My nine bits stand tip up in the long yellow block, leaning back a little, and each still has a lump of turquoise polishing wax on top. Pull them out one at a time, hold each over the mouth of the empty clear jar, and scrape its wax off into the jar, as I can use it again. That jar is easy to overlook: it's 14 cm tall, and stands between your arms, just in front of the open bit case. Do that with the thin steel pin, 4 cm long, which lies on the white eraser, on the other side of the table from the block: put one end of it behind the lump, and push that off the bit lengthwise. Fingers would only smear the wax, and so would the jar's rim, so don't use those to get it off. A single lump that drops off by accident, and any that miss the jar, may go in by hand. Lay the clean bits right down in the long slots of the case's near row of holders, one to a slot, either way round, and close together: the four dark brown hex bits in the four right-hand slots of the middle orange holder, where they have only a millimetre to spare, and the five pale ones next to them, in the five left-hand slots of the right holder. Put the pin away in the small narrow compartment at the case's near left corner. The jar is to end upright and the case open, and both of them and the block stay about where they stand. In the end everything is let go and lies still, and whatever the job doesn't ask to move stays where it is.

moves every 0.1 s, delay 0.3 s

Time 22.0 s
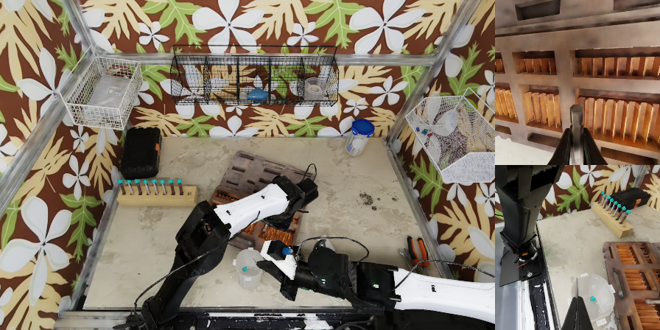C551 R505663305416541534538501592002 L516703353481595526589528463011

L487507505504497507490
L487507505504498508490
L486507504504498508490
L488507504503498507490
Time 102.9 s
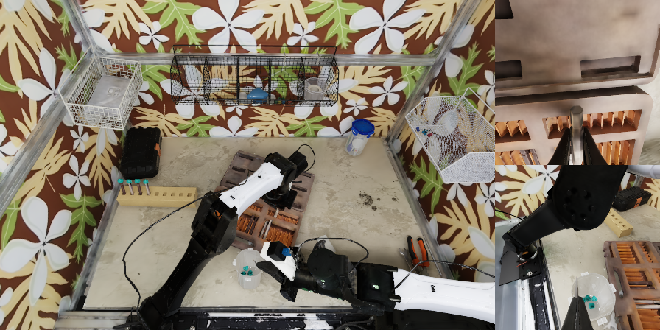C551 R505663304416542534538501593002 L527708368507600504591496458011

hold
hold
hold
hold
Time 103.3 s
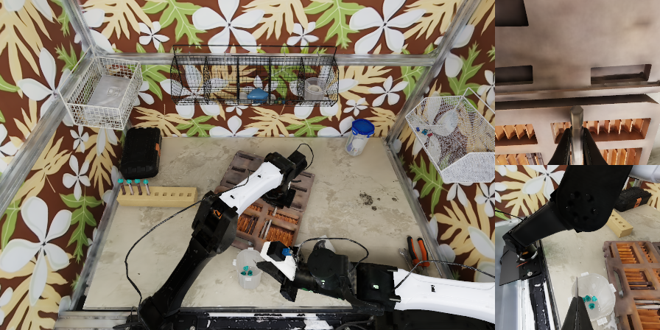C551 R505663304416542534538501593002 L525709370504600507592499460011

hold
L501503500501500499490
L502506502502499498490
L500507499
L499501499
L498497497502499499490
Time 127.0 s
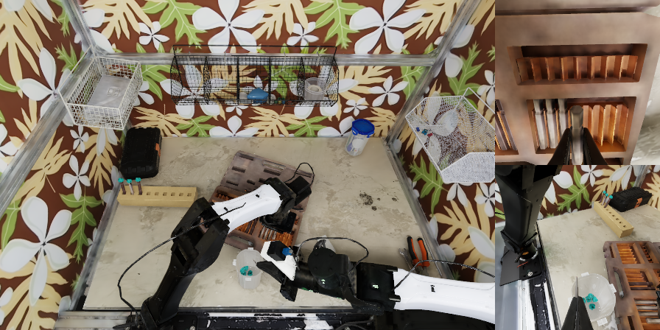C551 R505663304415541534538502593002 L524710350505599509592499462011

L493514497
L494511498
L494509496
L495508495
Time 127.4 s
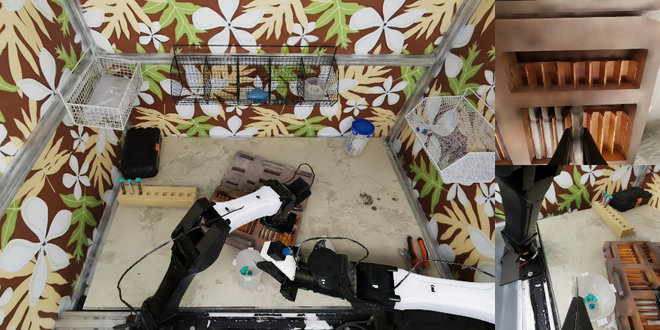C551 R505663304415541534538502593002 L525712350506599510592498462011

L494508493
L494507492
L493506491
L494504490
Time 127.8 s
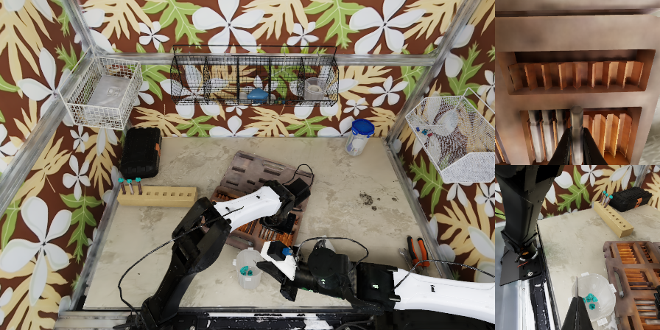C551 R505663304415541534538502593002 L524713350506599509593498462011

L495502491
L494502492
L494502493
L494502493
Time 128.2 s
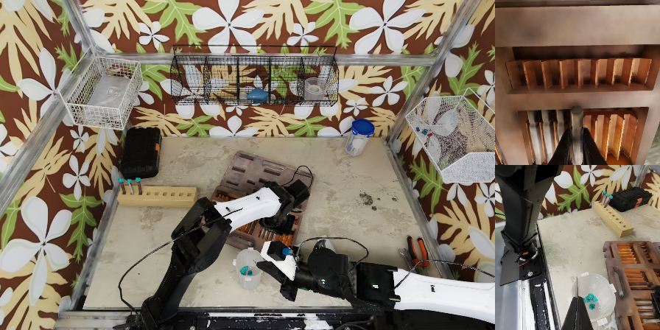C551 R505663304415541534538502593002 L523714349506599509593498462011

L494502492
L494502492
L495502494
L495501494
L495501494
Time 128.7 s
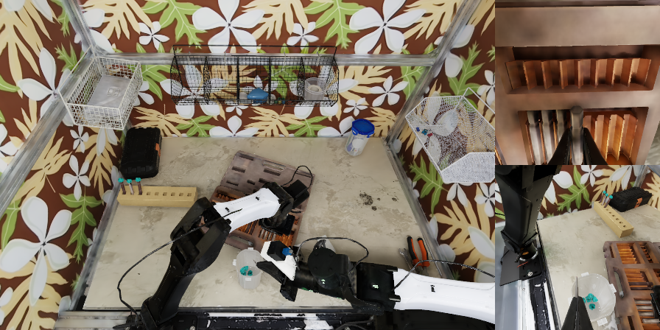C551 R505663304415541534538502593002 L524714349506599510593498462011

L495501495
L495501495
L496501496
L496501496
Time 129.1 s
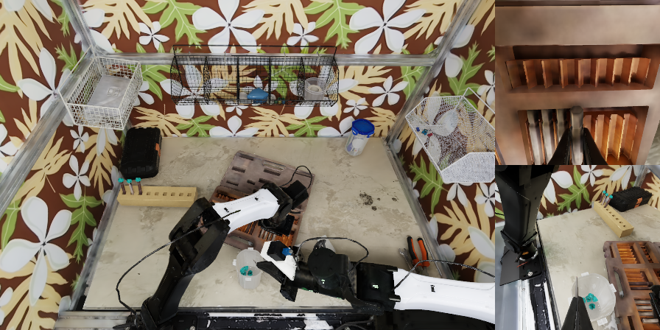C551 R505663304415542534538502593002 L523714349507599510593497463011

L497501497
L497501497
L497501497
hold
hold
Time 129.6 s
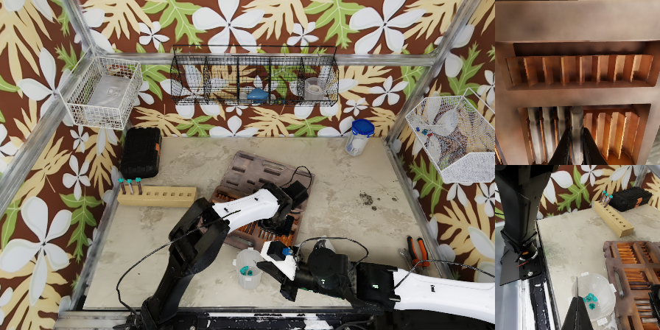C551 R505663304415542534538502593002 L523714349506599509593498462011

hold
L500500500501500500514
L501500500501500500506
L501500501
L498500503
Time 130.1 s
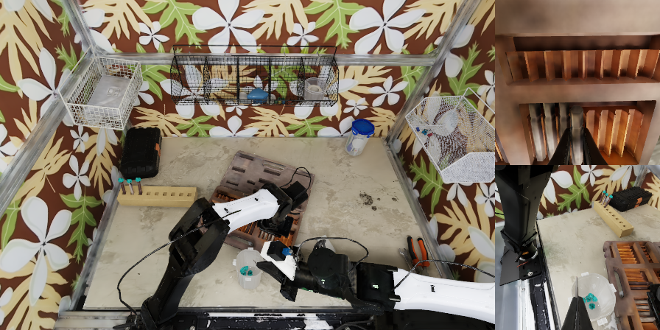C551 R505663304415542534538502593002 L522714348505600509593499463011

L500500503
L500500503
L501500503
L501500503
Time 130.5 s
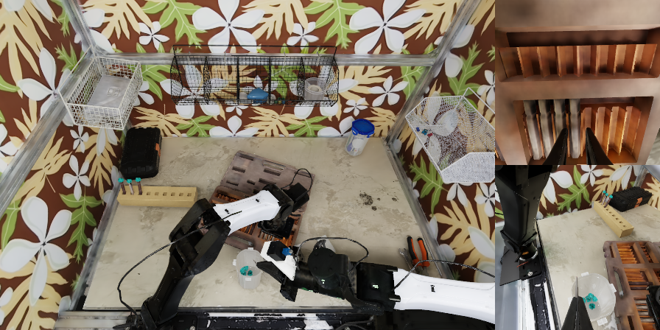C551 R505663304415542534538502593002 L522715347505600508592499462016

L501500503
L499491501500500500500
L497483499499500501500
L495463502501499500500
L494444507504499499500
L478440520514498494500
L463444532524497490500
L442461535529497489500
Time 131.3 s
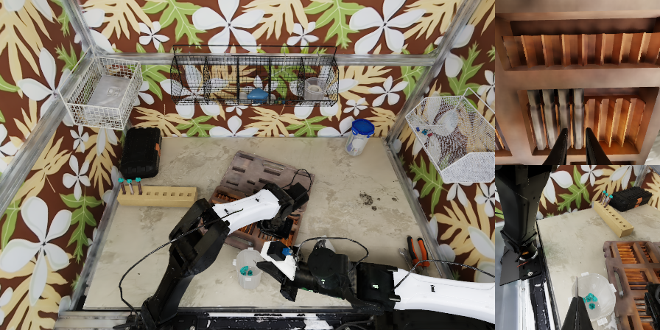C551 R505663304415542534538502593002 L520712345501600505592501462016

L437475539531497490500
L439484542533498490500
L443484545534499490500
L443480547536500489500
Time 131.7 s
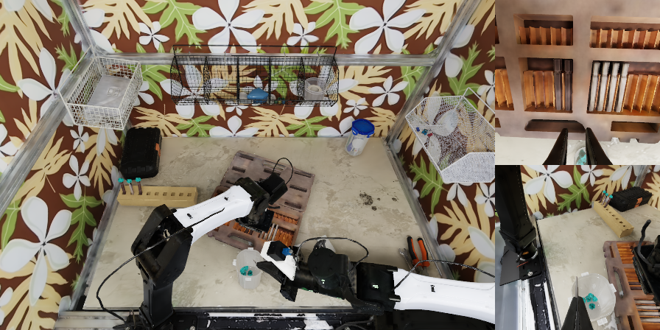C551 R505663304415542534538502593002 L502700348503598519595503468016

L443475549537501489500
L443473550539502490505
L445471550539503491505
L445469549539504492500
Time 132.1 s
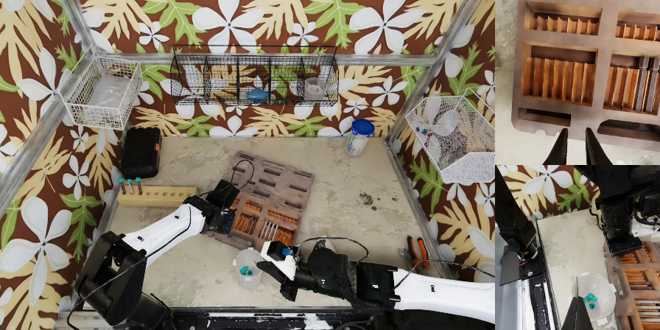C551 R505663304415542534538502593002 L474703353505592539597505476016

L444465550540505493500
L440462549542505494500
L438460548543505496500
L440461546541506498500
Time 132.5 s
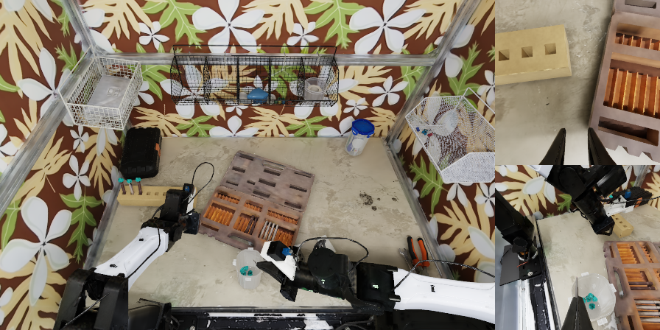C551 R505663304415542534538502593002 L448705359505579560599503487020

L442463543539506500500
L449463539535506502505
L454464534533505504505
L466463530529506506500
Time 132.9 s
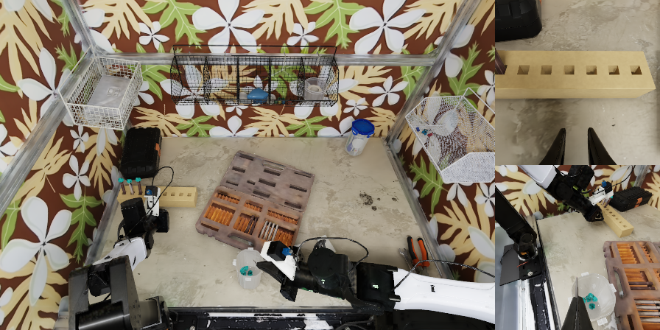C551 R505663304415542534538502593002 L423706366504563578600497497020

L472462528526506507500
L477461527523505508500
L477463526520504508500
L483466523517504508500
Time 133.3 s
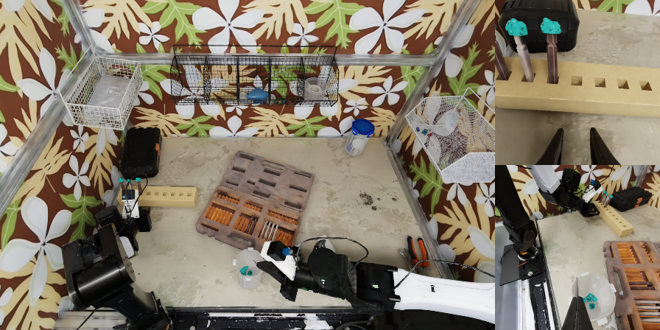C551 R505663304415542534538502593002 L409708370503550587600492501025

L489468520515504507500
L493470518514504507500
L494471517513504507500
L494473516512504507500
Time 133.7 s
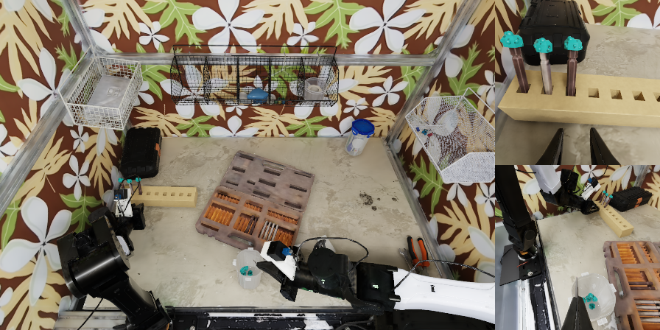C551 R505664304415542534538502593002 L404706373503543590600493500025

L494473515511504506500
L494476513510503506500
L496482509508502505500
L498490505505501503500
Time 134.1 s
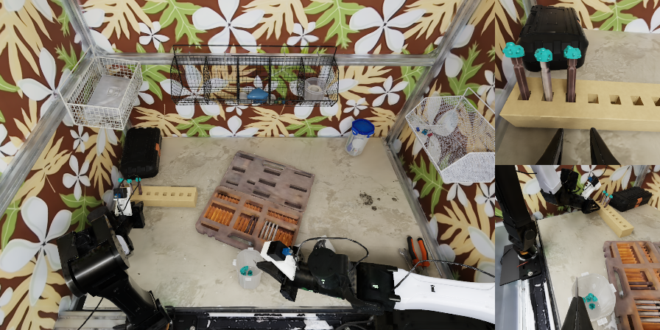C551 R505664304415542534538502593002 L403704374504540592600494498025

L499495502502500502500
L499497501
hold
hold
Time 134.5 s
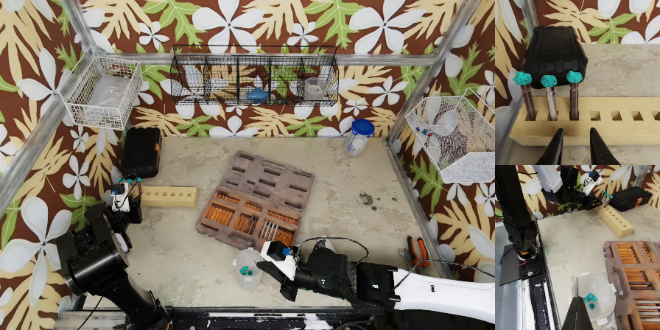C551 R505664304415542534538502593002 L402700377505533594600498496025

L499503504496500501500
L500507507492499500500
L500506513490499500500
L501508516488499500500
L501511516489499500500
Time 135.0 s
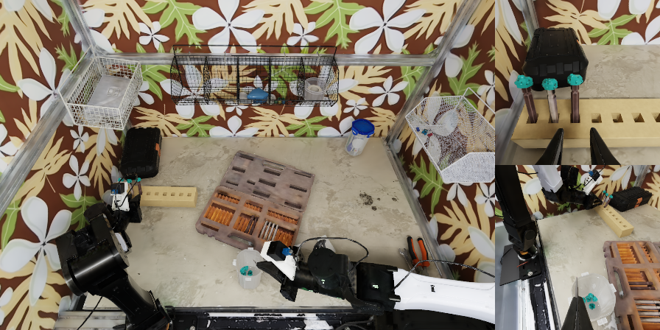C551 R505664304415542534538502593002 L401699378504533594600499496025

L501515515490498499500
L501522512492498498500
L502525511493498498500
L502521508494498498500
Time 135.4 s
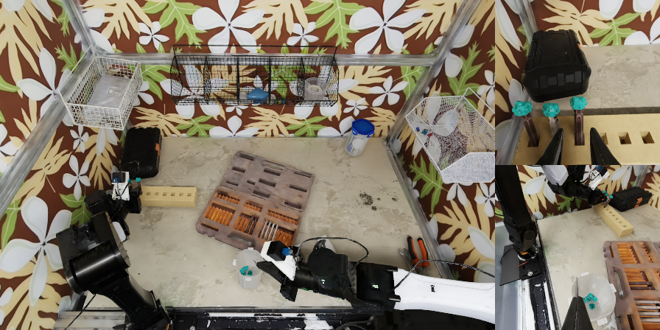C551 R505664304415542534538502593002 L401696385504537593600501495025

L501514507496498499500
L500507504497498499500
L499506502498498499500
L500507500498498499500
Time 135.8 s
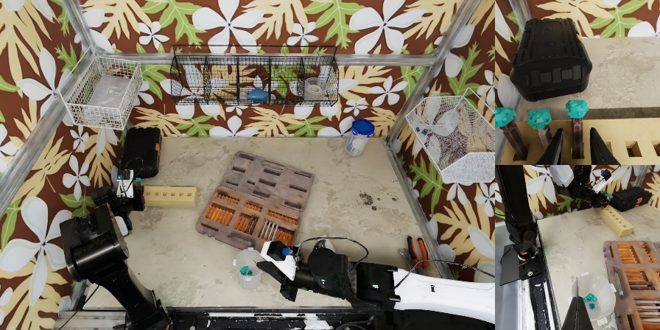C551 R505664304415542534538502593002 L402702388505542591600500495025

L501508500497499498500
L501507500497499498500
L501506500498499499500
L501507499498499498500
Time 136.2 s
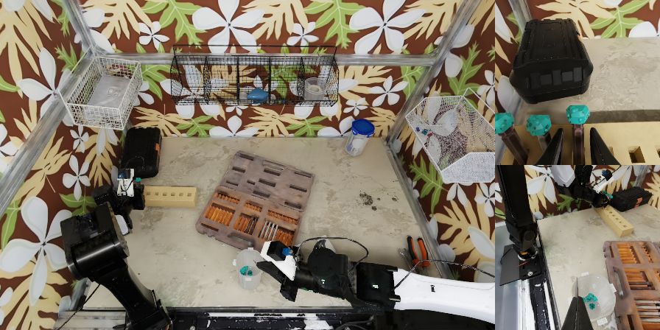C551 R505664304415542534538502593002 L402702389505542591600501495025

L501506499498499498500
L500504498
L500502499
hold
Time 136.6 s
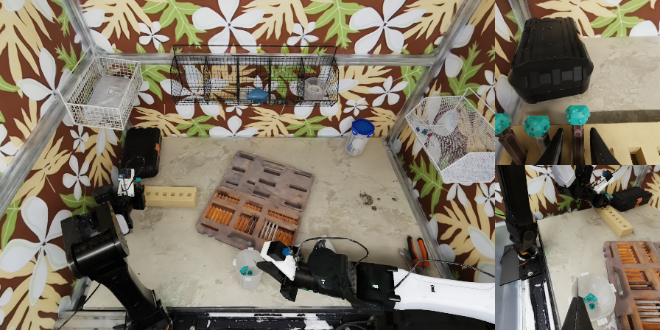C551 R505664304415542534538502593002 L402703390504542590600500495025

hold
hold
R498507500499500498499 L501500499500500500475
R496514500499500496499 L501500499500500501475
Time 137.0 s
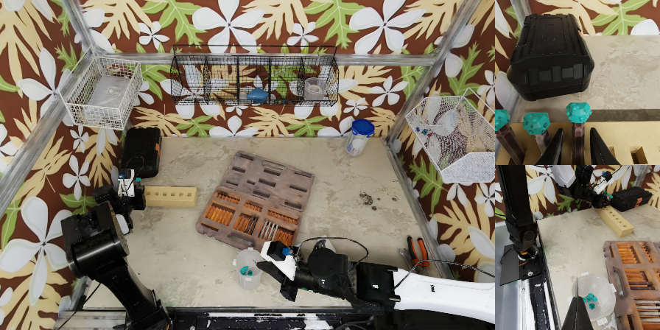C551 R505664304415542534538502593002 L402703389504543590600499496025

R493522501498500493499 L500491503506500501490
R492528502498500491499 L500482507512500501490
R493524501498500492499 L500477510516500500490
R495517501499500494499 L501472512520500500490
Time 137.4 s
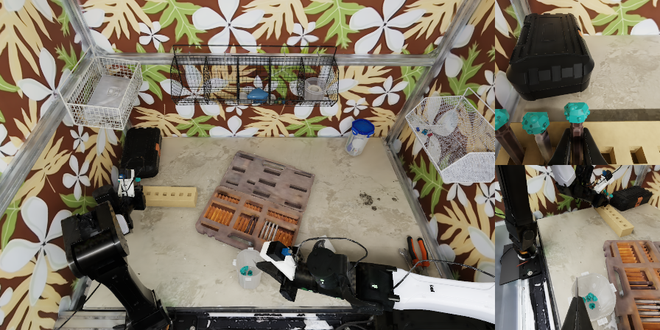C551 R505665305416543533538501593002 L402703389504543590600499496011

R497510501499500497499 L502461514516501500490
R498506500 L504451514511502500490
R499504500 L512440509504505499490
R499504500 L519428504500507498490
